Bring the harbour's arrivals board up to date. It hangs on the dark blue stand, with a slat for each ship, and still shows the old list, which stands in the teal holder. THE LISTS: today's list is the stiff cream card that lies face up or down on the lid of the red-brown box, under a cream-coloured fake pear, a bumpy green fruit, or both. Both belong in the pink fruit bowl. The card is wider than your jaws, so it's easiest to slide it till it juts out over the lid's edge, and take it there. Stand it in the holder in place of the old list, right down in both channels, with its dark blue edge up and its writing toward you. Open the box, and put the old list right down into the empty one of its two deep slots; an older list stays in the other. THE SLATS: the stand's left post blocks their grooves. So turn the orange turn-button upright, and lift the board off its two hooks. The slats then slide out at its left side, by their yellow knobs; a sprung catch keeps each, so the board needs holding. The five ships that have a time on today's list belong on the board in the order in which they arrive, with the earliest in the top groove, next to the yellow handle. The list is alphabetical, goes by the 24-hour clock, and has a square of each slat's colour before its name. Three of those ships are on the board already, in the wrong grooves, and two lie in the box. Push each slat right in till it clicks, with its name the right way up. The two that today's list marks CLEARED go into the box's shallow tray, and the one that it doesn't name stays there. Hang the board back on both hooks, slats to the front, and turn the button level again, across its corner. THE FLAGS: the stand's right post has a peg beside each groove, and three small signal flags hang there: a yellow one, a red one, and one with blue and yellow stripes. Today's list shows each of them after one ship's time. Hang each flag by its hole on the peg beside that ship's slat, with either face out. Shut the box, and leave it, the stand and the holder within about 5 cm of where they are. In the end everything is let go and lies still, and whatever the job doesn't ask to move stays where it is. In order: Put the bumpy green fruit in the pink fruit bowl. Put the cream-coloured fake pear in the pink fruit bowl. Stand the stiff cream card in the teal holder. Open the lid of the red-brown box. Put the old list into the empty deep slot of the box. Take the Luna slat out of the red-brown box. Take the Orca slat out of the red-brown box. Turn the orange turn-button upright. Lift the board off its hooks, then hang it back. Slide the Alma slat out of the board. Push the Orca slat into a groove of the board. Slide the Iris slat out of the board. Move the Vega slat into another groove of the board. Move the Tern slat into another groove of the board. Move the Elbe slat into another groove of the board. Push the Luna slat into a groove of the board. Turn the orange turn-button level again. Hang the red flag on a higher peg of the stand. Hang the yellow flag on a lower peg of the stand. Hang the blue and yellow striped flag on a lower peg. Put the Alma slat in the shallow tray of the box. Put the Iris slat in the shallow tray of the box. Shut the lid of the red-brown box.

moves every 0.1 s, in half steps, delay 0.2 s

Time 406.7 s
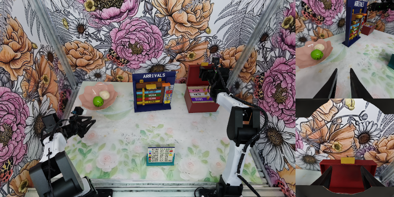C550 R593659449493507600600500507070 L433683367563533570574501433026

R502504499
R502504499
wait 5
R501504510
R501504520
R501504538
R501508551
R500510547499500498486
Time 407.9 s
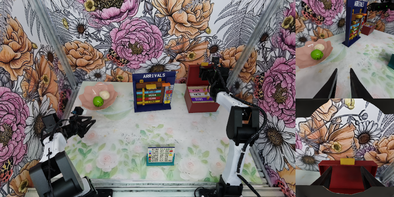C550 R593659450494507600600500506070 L433683367563533570574501433026

R500512537497500500486
R498512525497500500492
R497506524
R497504515
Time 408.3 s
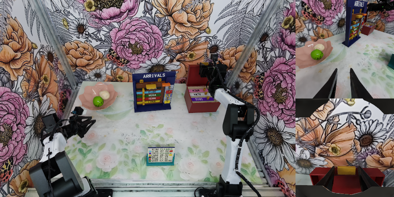C550 R593660458494506600600500506056 L433683367563533570574501433026

R496504508
R496506501
R496504501
R496502501
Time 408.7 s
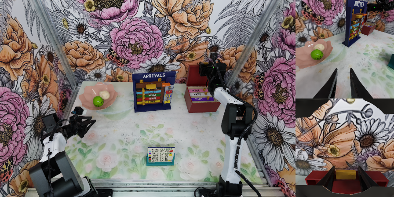C550 R594660460494506600600500506056 L433683367563533570574501433026

R496502501
R496502501
R496502501
R496500501
R496500501
R496500501
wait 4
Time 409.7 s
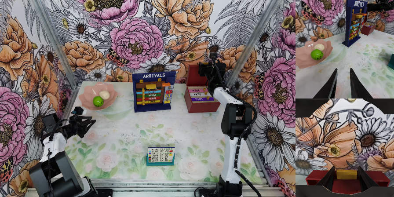C550 R593660460494507600600500506056 L433683367563533570574501433026

R500500500499500498495
R500500500499500498495
R500500500500500500495
R500502500500500500495
R500502500500500500495
R500500500500500500495
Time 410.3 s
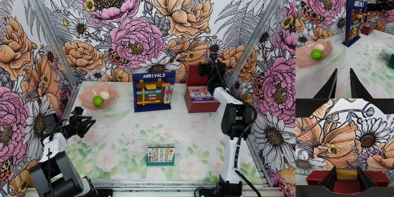C550 R593660460494507600600500506050 L433683367563533570574501433026

R500500500500500500495
R500500500500500500495
R497500500500498500495
R498502501500500500495
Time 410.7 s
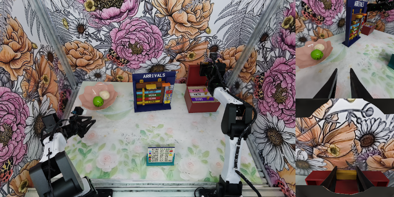C550 R593660460494507600600500506044 L433683367563533570574501433026

R498500501500500500495
R503500482497500500508
R506498464494500500500
R507498431489500499500
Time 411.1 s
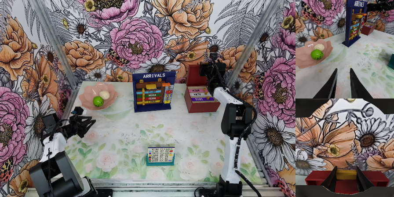C550 R593660460494507600600500506044 L433683367563533570574501433026

R509498403483500499500
R511508386479500500500
R509518384477498498500
R508530389479498497500
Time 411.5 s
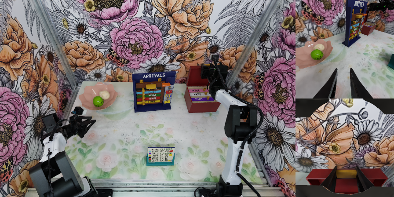C550 R594659452496509599600500504044 L433683367563533570574501433026

R507540391479498497500
R507554394479496497500
R507564397478496495500
R505576404478496495500
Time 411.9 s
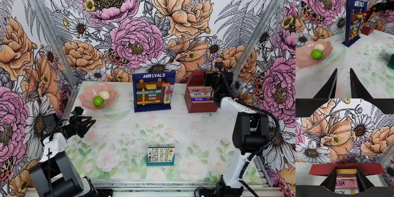C550 R595662435496517599600501504044 L433683367563533570574501433026

R503584408478496495500
R504596415478498495500
R505606420476498497500
R506612432475498495500
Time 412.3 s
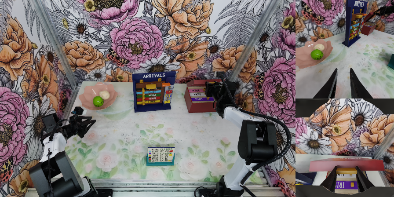C550 R596668424496522597600501504044 L433683367563533570574501433026

R505614441475498495500
R504610452475500495500
R505612456473500496500
R505608462473500496500
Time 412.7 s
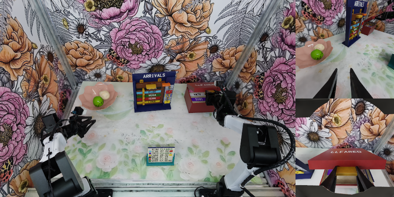C550 R596679414495527596600500505044 L433683367563533570574501433026

R504606468473500496500
R504598473476500497500
R502588477476500497500
R504578480480500496500
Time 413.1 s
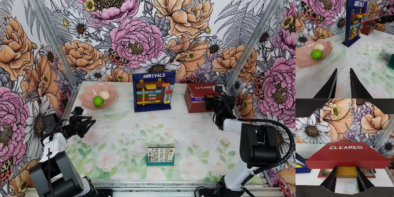C550 R596686411495531595600501505044 L433683367563533570574501433026

R504574480480500496500
R503576479480500496500
R503574479479502497500
R503558482485502497500
